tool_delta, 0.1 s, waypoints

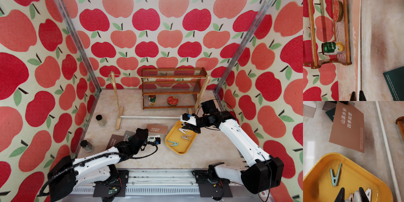R 200 677 360, -72 68 14, 10 -10 99, 19. L -29 741 363, 33 48 81, -1 86 -51, 2. Camera 882, 0 77 64, 100 -1 0

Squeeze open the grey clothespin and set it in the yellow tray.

R464488537500500498488 L470537495504481503498
